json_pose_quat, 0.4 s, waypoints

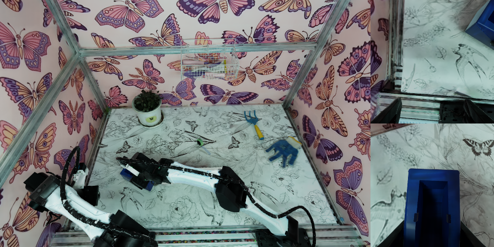R 255 297 71, 29 59 -75, 91 -41 4, 59. L 129 446 166, 33 3 -94, 8 -100 0, 79. Camera -121 65 889, 64 0 -77, -2 -100 -2
{"right": {"position": [0.255, 0.297, 0.071], "rotation": [0.177, -0.782, -0.516, -0.303], "gripper": 0.059}, "left": {"position": [0.129, 0.446, 0.166], "rotation": [0.008, -0.985, -0.041, -0.166], "gripper": 0.079}}

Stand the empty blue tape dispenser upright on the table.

{"right": {"position": [0.251, 0.309, 0.089], "rotation": [0.214, -0.767, -0.517, -0.314], "gripper": 0.049}, "left": {"position": [0.130, 0.446, 0.166], "rotation": [0.009, -0.985, -0.041, -0.167], "gripper": 0.080}}
